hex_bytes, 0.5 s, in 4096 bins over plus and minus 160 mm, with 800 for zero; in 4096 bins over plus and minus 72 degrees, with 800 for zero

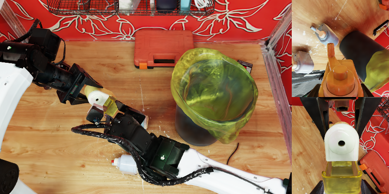R -102 587 264, -50 41 77, 56 -52 64, 47. L -167 587 324, 64 76 4, 59 -52 62, 45. Camera 838, -2 89 47, 100 2 0

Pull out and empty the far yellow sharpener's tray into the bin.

7E787F97F7CF7F3804F987FE7FF80E7FD802802FFF
